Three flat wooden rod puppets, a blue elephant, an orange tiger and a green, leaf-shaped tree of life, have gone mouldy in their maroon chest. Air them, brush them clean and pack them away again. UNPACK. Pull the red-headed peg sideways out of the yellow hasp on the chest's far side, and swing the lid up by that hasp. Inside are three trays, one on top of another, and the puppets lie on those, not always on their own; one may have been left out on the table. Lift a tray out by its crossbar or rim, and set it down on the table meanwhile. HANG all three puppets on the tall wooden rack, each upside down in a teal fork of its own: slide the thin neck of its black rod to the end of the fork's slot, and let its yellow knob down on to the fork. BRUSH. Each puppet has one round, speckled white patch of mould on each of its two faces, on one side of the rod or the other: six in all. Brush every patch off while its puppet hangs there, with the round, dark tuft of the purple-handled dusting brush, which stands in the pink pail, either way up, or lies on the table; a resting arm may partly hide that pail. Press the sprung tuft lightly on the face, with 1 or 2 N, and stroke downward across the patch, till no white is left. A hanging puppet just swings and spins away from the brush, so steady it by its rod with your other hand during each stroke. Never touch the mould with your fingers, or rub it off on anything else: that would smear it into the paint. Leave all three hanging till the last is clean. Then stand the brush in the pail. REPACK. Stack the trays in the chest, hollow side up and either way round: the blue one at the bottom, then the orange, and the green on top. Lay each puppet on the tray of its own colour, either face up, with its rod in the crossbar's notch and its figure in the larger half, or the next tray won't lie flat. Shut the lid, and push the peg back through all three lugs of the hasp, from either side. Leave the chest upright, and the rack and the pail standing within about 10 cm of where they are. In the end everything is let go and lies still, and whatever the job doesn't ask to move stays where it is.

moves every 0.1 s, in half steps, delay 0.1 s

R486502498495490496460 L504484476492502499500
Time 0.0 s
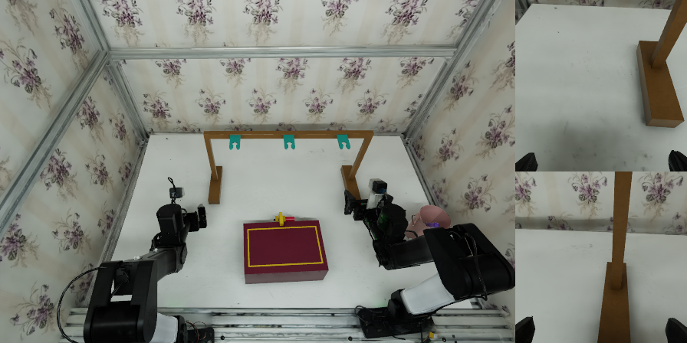C552 R589697386490518598599503510097 L444706373492550586599498510096

R472502497490482493460 L510466451484502499500
R459500495487476487460 L513450435479504500500
R452494499488470486471 L513448427475504500500
R446498497486466485481 L515464421466506500500
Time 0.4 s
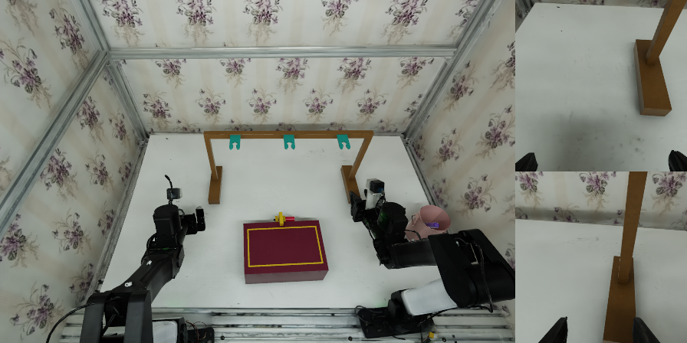C552 R586697385484523596599501516041 L444699367492553585599498510096

R445504495482466484495 L516476417462506500500
R442504490482466486500 L516480411462506500500
R441502487482464486500 L517476409462508500500
R444502486482466486500 L517474409465508499500
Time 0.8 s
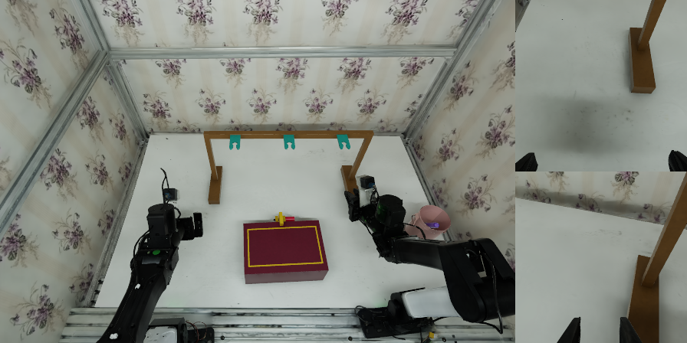C552 R580697385472532591595497531029 L446691356494563578600499509096

R446502485482466486500 L517470409465508499500
R444500484482464484500 L518470405466508500500
R447498483482464486500 L518470405466508500500
R444496480480460483500 L515484429475506500500
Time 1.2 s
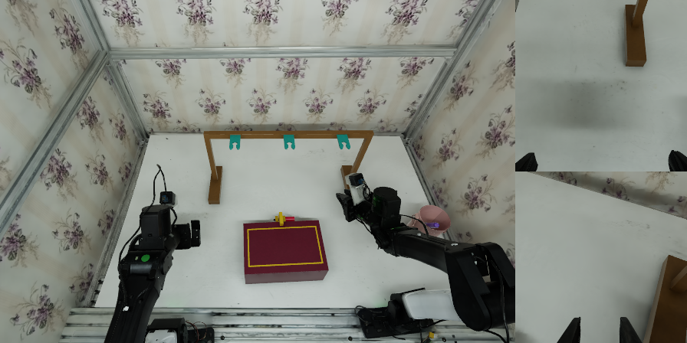C552 R572697384461542582589495545029 L448684344495572569600500507096

R439498474478456482500 L508496454481504500500
R436498471477452480500 L504508474487504500500
R435502466473450481500 L502500486494502500500
R438510463469450479500 L502492494
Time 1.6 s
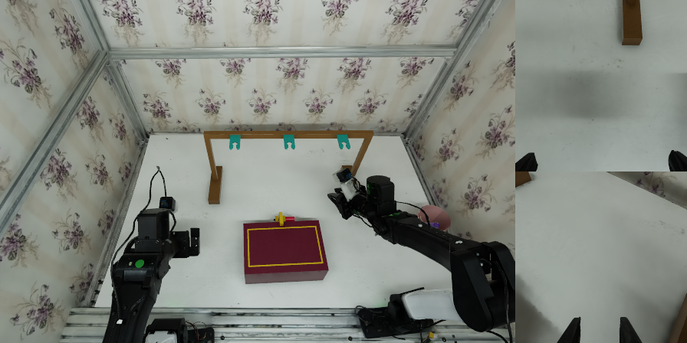C552 R564695382450553569578493562029 L449683337496578563600500506096

R440516458467450479500 L503490497
R440514451467448479500 L502490501
R439512449469448479500 L502490501
R438506446468448481500 L502496501
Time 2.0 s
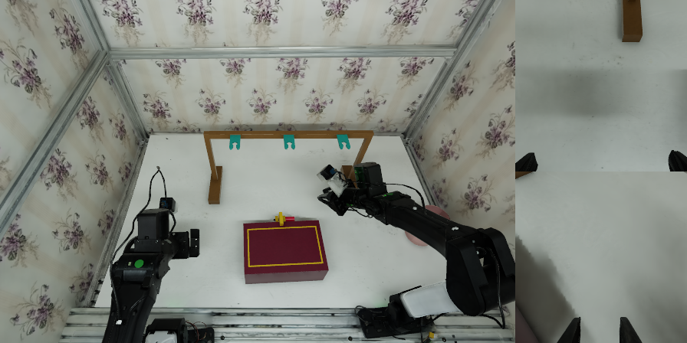C552 R555695380443566549561495579029 L449683337496578562600500505096

R438504444468450481500
R443504444466450481500
R450504446468452481500
R465506451473462485500
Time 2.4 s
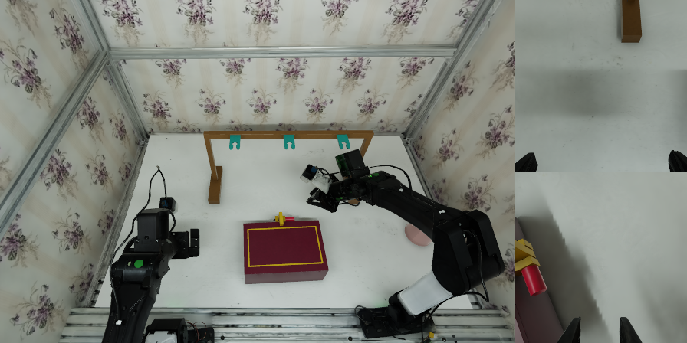C552 R545694376441576527541500591029 L449682337497578562600500505096

R474506450475466488500
R479504453476468490500
R477500461478468491500
R480500464481474494500
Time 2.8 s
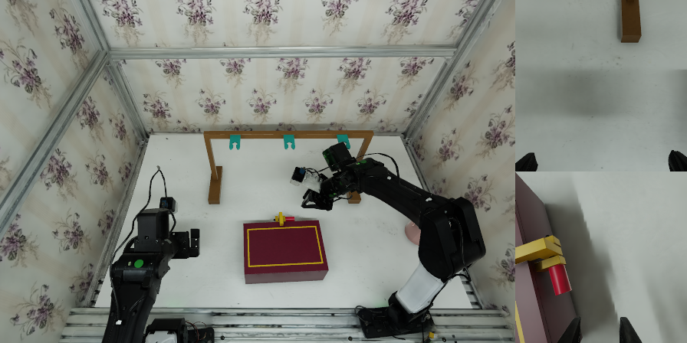C552 R541694373444582511527506596029 L449682337497578562600500505096

R483502463477472495500
R483502463475468494500
R483500469474466496500
R484502463470460496500
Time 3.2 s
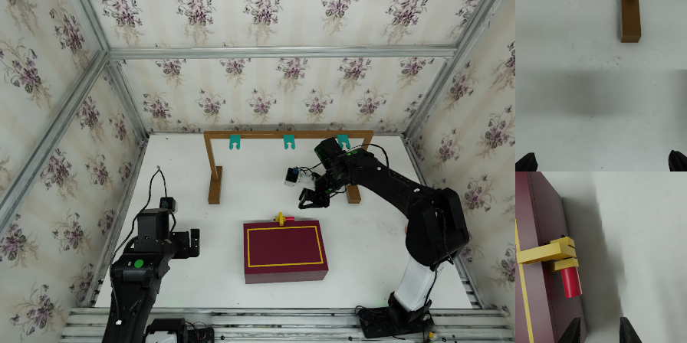C552 R538695372447585498516512598029 L449682337497578562600500505096

R488504458463456497500
R492502460469464498500
R500500456475476498500
R505494453481486500500
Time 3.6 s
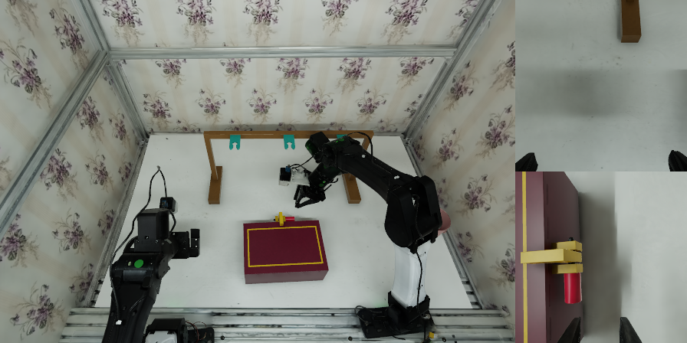C552 R536696373450585482501521598029 L449682337497578562600500505096

R501490465487492502500
R496490473489494503500
R495490475489494503500
R496490480491496503500
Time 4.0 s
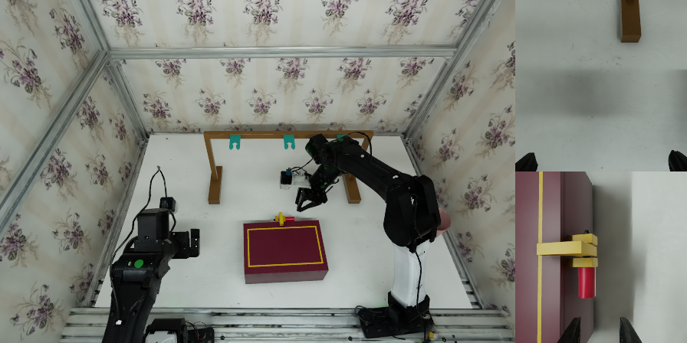C552 R536696370452585477497525597029 L449682337497578562600500505096

R495494488493498502500
R498500493
hold
hold
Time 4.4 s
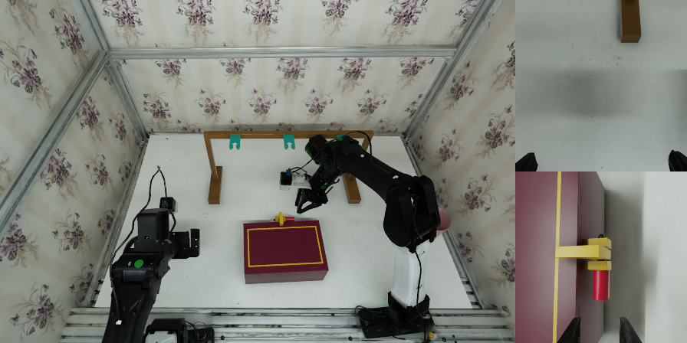C552 R536695368451583473496528596029 L449682337497578562600500505096

R499502502
R499502504
R499502502
hold
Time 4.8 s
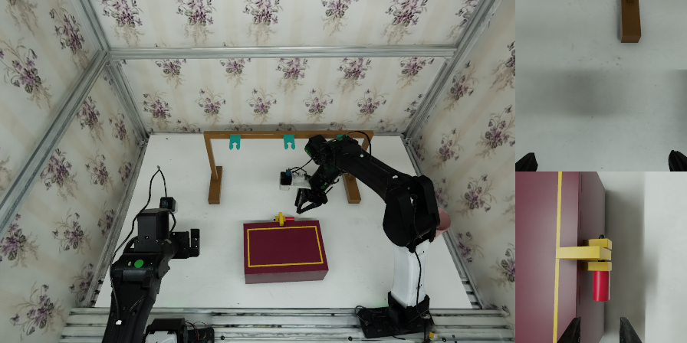C552 R536695368451583473496528596029 L449682337497578562600500505096

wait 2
R498508499502500501500
R496514499504500501500
R494520498506500502500
R496520499
R494514500506502502500
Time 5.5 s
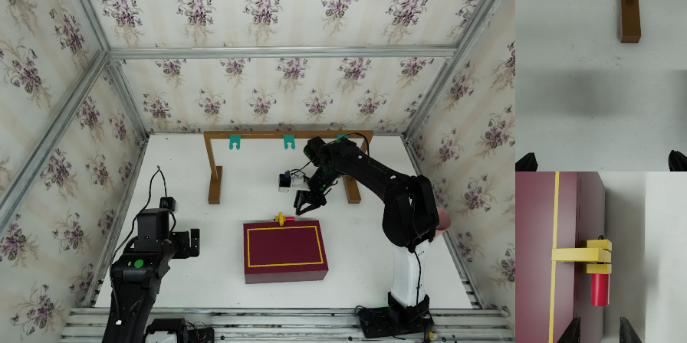C552 R535697367451583473495528596029 L449682337497578562600500505096

R493510502508502502500
R496506501506502502500
hold
R499494504506502502500
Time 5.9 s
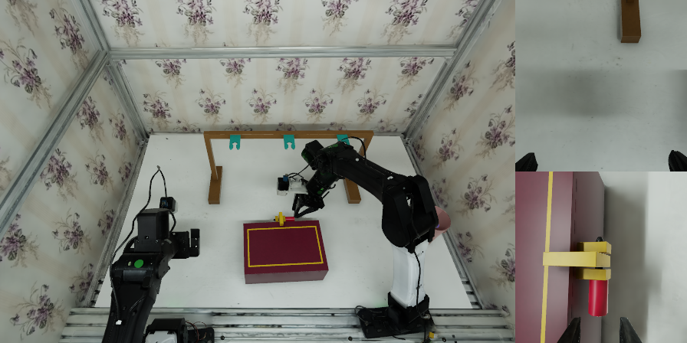C552 R534700367451583473494527596029 L449682337497578562600500505096

R501494503
R502494501
R502492501
R502490501
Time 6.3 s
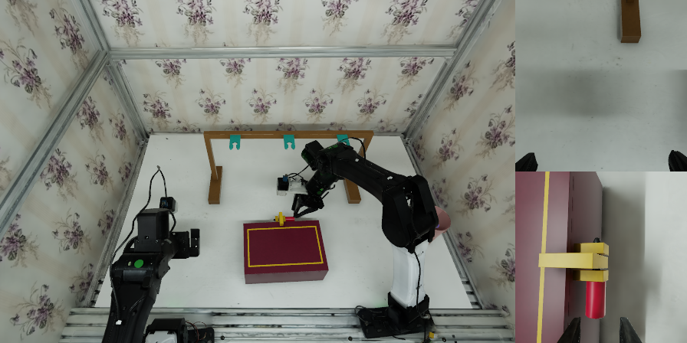C552 R534700367451583474495527596029 L449682337497578562600500505096

R501490503
R502494501
hold
R502504501
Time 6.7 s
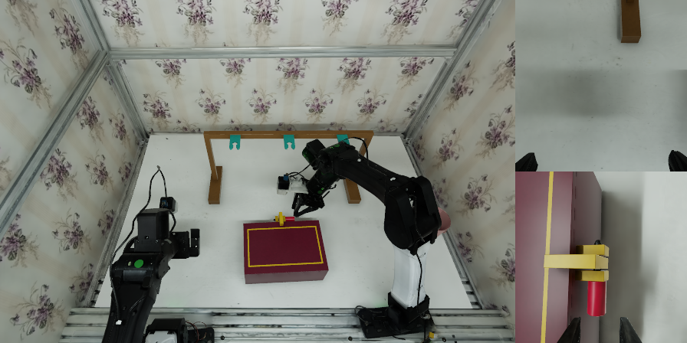C552 R534699367450583476495525597029 L449682337497578562600500505096

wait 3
R499508497
R495514496499500497500
R492520493
R485522493
R485526493
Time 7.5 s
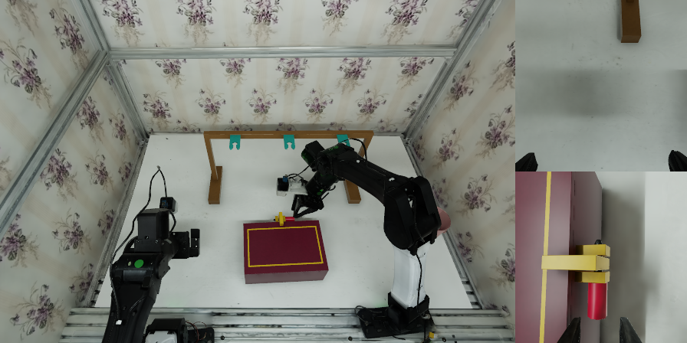C552 R533700366450583476495525597029 L449682337497578562600500505096

R486524498
R487522500
R489522503
R489524501
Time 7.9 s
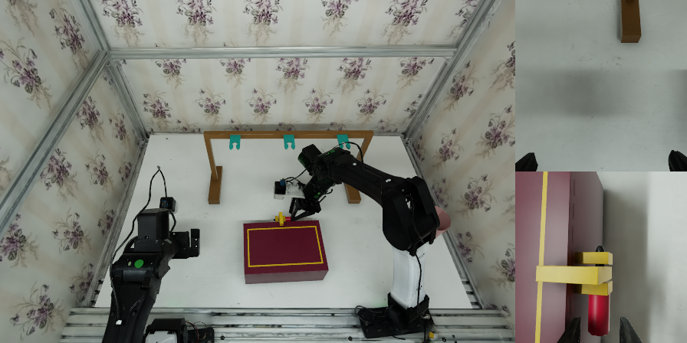C552 R532703365450583476495525597029 L449682337497578562600500505096

R488528498
R492526499
R494522500
R497518501
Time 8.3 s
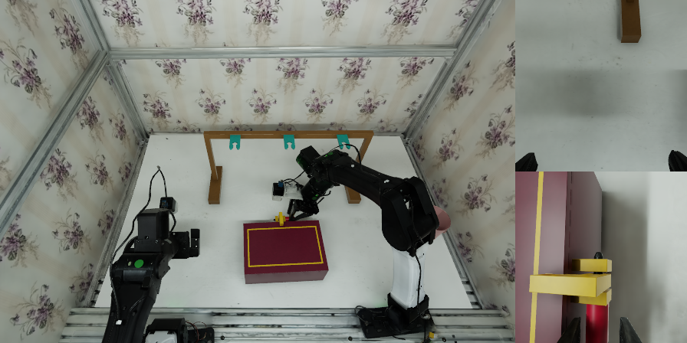C552 R530704365450583477495524597029 L449682337497578562600500505096

R497518501
R498518499
R498518499
R498512499
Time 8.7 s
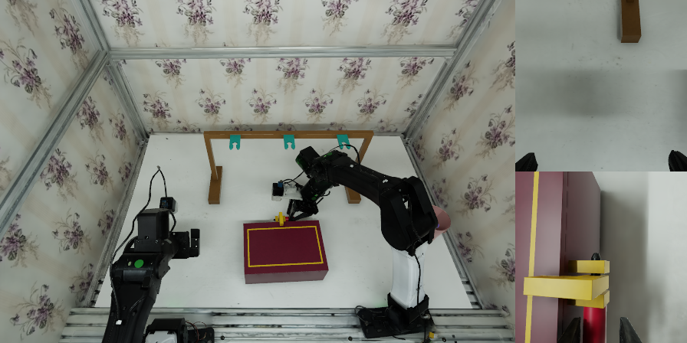C552 R530705365450583476495525597029 L449682337497578562600500505096

R500506500
hold
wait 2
R500500500500500500495
R500500500500500500495
